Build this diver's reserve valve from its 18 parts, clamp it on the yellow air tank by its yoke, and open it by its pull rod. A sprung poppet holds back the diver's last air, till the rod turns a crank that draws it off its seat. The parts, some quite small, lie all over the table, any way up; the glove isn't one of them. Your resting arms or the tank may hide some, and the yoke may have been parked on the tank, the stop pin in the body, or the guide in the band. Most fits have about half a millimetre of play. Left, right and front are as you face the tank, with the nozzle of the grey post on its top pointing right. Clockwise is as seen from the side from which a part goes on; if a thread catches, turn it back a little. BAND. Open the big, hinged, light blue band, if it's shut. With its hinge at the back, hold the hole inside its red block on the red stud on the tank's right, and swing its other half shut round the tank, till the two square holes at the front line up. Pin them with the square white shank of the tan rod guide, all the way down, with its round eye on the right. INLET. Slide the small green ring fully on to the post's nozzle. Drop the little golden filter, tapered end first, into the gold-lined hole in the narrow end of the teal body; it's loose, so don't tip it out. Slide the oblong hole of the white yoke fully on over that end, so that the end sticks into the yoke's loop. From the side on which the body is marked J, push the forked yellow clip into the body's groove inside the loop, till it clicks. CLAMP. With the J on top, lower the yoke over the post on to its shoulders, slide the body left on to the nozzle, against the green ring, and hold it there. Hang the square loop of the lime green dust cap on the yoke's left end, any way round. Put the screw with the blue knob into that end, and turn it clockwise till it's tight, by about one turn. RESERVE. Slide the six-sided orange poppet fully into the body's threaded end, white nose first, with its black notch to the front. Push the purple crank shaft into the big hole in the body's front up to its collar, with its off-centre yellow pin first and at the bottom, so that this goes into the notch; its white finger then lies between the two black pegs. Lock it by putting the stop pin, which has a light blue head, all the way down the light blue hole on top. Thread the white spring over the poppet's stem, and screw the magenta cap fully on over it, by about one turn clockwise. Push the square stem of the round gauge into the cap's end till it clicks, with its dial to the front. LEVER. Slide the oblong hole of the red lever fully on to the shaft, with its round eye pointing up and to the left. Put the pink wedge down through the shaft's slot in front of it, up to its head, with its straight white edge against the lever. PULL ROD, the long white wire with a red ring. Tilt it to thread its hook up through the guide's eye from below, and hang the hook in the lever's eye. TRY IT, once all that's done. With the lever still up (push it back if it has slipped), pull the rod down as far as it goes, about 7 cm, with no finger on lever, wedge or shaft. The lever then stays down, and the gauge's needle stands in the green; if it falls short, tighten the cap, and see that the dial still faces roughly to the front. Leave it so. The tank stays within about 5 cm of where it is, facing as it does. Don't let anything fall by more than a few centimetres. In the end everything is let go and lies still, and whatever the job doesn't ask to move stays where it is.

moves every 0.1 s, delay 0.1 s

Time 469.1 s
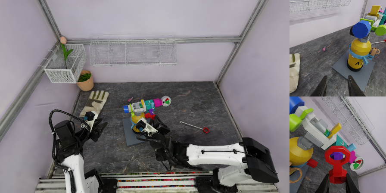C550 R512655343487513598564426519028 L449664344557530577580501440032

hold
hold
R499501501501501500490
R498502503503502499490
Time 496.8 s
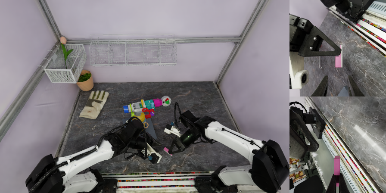C550 R532686309432564464551577539007 L520680315583556501457567439030

hold
hold
hold
hold
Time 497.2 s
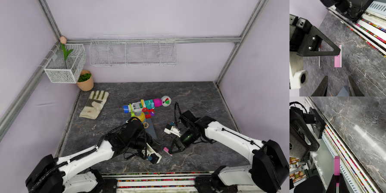C550 R532686309432564464551577539007 L520681315583556501456566439030

hold
R508510511509501496494 L491501499494495501500
R516519522518503492494 L481503498489491502500
R530533534529505483494 L465501502481483501500
R539541542538506476494 L454499505475477500500
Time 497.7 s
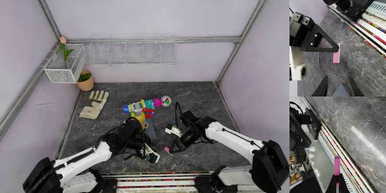C550 R534689312434569469554572544007 L516680315583556504460564434030

R548545548543507469494 L444496513470468496500
R554545553546509464494 L440494517467462492500
R550543545537508469494 L438492523467459486500
R543539537529507476494 L440489527468459482500
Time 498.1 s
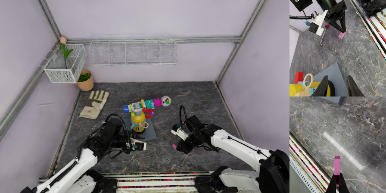C550 R548704320456590500572535560007 L496677323582553523493548413030

R529533525519505485494 L442485531474461477500
R519527518514503491494 L443480532479463474500
R509514517511502495494 L441475531485466474500
R503506516509502498494 L440469530490468474500
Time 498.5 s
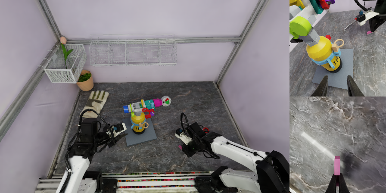C550 R558715323472595514577514562007 L473672336574543552546525414030

R500500515507502499494 L446473523495474479500
R501500511505502499494 L453476517498479483500
R502500509504502499494 L466481511500485488500
R502500508503502499494 L474486507500489490500
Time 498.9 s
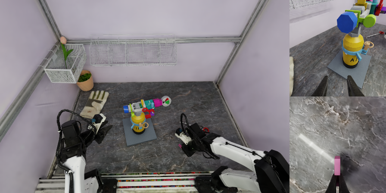C550 R558716325472595517577511562007 L453667342560534572575507434030

R502500506503502499494 L487488505501495494500
R501501504 L494491504501498496500
R501501502 L500493503
L500493503
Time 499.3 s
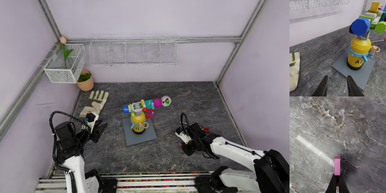C550 R558716327474594521578509562007 L449666343556531577580502440030

L499494503
L499494504
L499495504
L499495503
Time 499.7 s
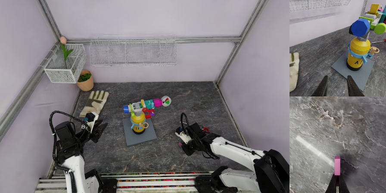C550 R558716327474594521578508562007 L449665343557530576580501440030

L500495502
L500496501
hold
hold
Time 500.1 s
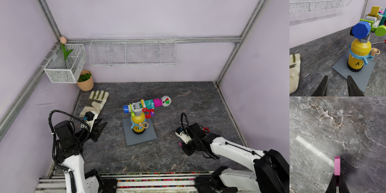C550 R558716327474594521579508561007 L448664344557529577580502440030

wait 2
R499503499500499499494
R498506499
R499506499
R498506500502499498494
R498505502503499498494
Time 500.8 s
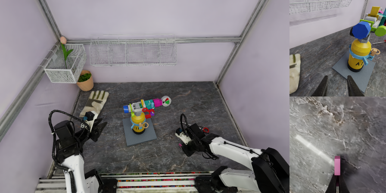C550 R558718326475595520579508561007 L448664344557529577580502440030

R498504502503499498494
R499502503
R500502501
hold
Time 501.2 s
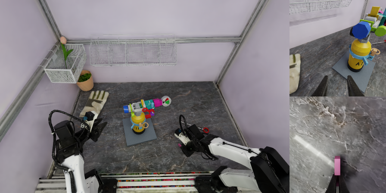C550 R558719327475594522578507562007 L448664344557529577580502440030

R500502499
R501502499
R501502499
R501502498
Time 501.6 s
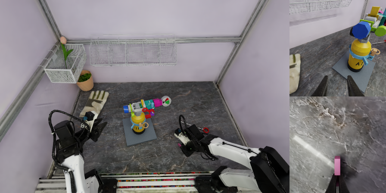C550 R557719327475594522578506562007 L448664344557529577580502440030

R501502498
R501502498
R500500500500500500494
hold
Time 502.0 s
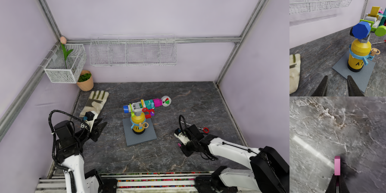C550 R557719327475594523578505562007 L448664344557529577580502440030

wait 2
R500500500500500500526
R500500500500500500526
R500499500500500500519
R500498502
R500499502
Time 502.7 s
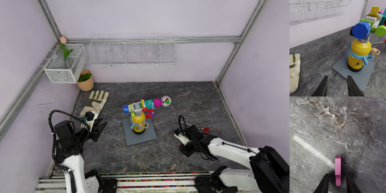C550 R557719327475594522578506562031 L448664344557529577580501440030

R500499502
R502495499495501495500
R505491497489501490500
R503490498484501485500
R501488500483500484500
R499490500482500484500
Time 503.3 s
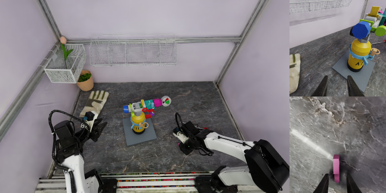C550 R558718327485598512579504561032 L448664344557529577580501440030

R501491498482500484500
R501492498481500483500
R501491497481500483500
R499493499483500485500
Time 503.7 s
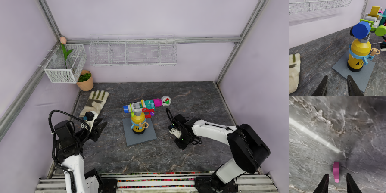C550 R556717330501600495579502561032 L448664344557529577580501440030

R500495498486500488500
R500495498488500490500
R501495497491500492500
R500496498492499494500
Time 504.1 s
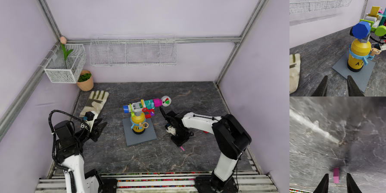C550 R554718332512598483579501561032 L448664344557529577580501440030

R500497498493499494500
R499499500493499494500
R498499500494500495500
R499497499495500496500
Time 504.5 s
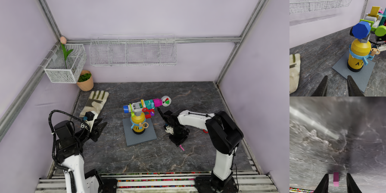C550 R554719333517596478579500561032 L448664344557529577580501440030

R500495497496500498500
R501494497497500498500
R501494497
R500494497
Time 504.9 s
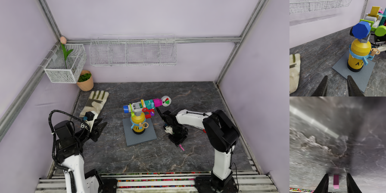C550 R553719333519595476579500561032 L448664344557529577580501440030

R500494497
R500495498
R501497497
R501499498
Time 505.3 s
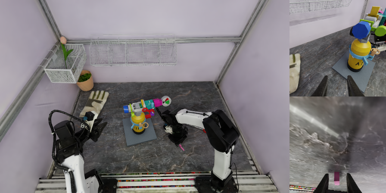C550 R553718332520595475579500561032 L448664344557529577580501440030

hold
hold
hold
hold
R499500501501500501468
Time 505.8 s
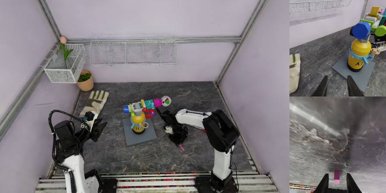C550 R554718332520594474579500561032 L448664344557529577580501440030

R499500501501500501468
R499500501500500501489
R499500501500500501494
R499500501501500501494
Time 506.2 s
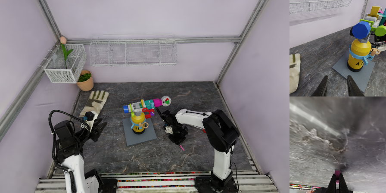C550 R554718332520594474579500561007 L448664344557529577580501440030

R499500501501500501494
R500490500500500500494
R501481499
R501473499
R500469500
R501474499
R502482498
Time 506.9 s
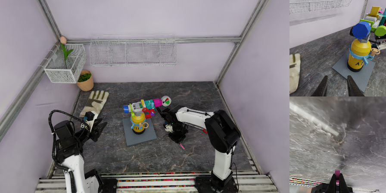C550 R553713333520594474579500561007 L448664344557529577580501440030

R503489496
R503491496
R502492498
R501493499
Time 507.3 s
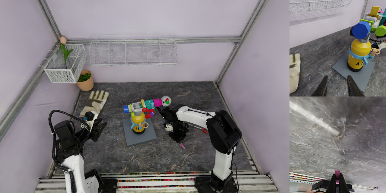C550 R553711332521594473579500561007 L448664344557529577580501440030

R500495500
R500497500
hold
hold
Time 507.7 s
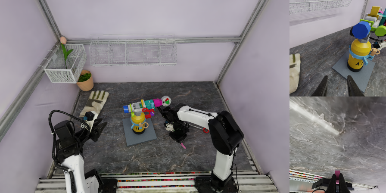C550 R554709332520594473579500561007 L448664344557529577580501440030

hold
R499494493500502501494
R499487486498505500494
R502480482498508500494
R505477480497510499494
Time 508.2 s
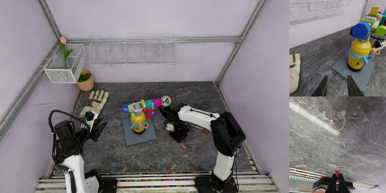C550 R553707331519595474580500560007 L448664344557529577580501440030

R507475482498512499494
R508474484498513499494
R507473488498514500494
R506472492499515501494
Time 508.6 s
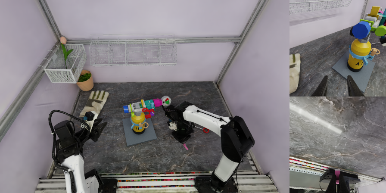C550 R555698327516595473586500552007 L448664344557529577580501440030

R505472498500515502494
R506471501501515503494
R506469513507515506494
R505467523512514508494
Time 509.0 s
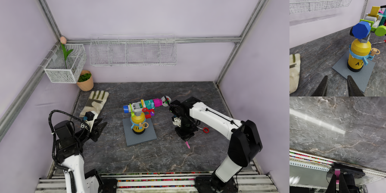C550 R556688327510596475592501540007 L448664344557529577580501440030

R502461537520513511494
R499457546527511513494
R494451558537511516494
R489445569546512518494
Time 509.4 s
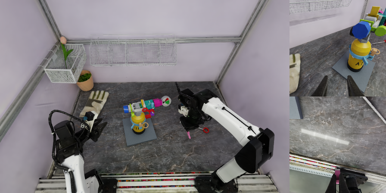C550 R557675337495600495596506528007 L448664344557529577580501440030

R469451570552514520494
R450458569555516522494
R440467555549515525494
R439468546543515528494
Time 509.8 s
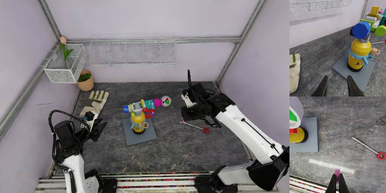C550 R550662350480589540597511523007 L448664344557529577580501440030

R446461538539516532494
R450453530537516535494
R457450519532515538494
R461449511529513539494
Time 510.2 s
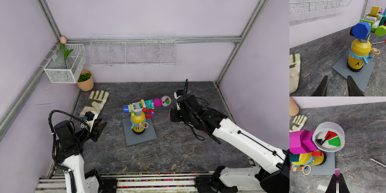C550 R534657354466566567594526521007 L448664344557529577580501440030

R469456506523512536494
R474463503519510533494
R480469501515509529494
R484474498512507526494
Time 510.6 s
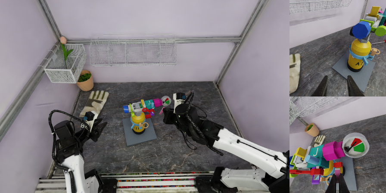C550 R524650352456543579586547522007 L448664344557529577580501440030

R487475496510506523494
R489476496509505522494
R493480500508505518494
R497484503506504513494
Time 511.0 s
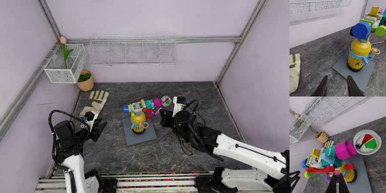C550 R520647348452532582578558523007 L448664344557529577580501440030

R499486506505504510494
R498487505505503508494
R498488505505503508494
R498489505505503507494
